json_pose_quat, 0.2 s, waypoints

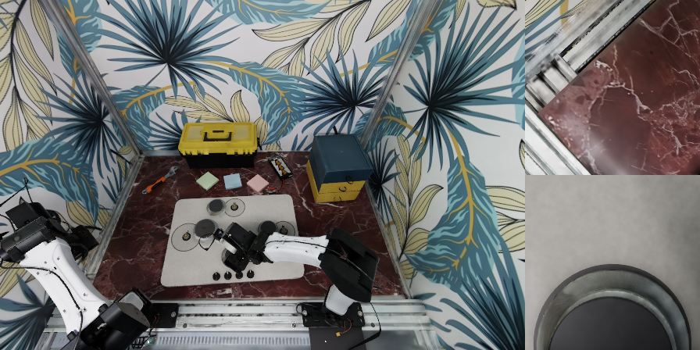R 183 23 53, 22 40 -89, 88 -48 0, 75. L 135 447 228, 26 27 -93, 73 -69 0, 52. Camera -113 -64 888, 62 -1 -78, -1 -100 1
{"right": {"position": [0.183, 0.023, 0.053], "rotation": [0.118, -0.835, -0.498, -0.202], "gripper": 0.075}, "left": {"position": [0.135, 0.447, 0.228], "rotation": [0.076, -0.901, -0.388, -0.175], "gripper": 0.052}}

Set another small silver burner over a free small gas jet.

{"right": {"position": [0.192, 0.016, 0.109], "rotation": [0.128, -0.832, -0.496, -0.215], "gripper": 0.076}, "left": {"rotation": [0.079, -0.900, -0.392, -0.177]}}
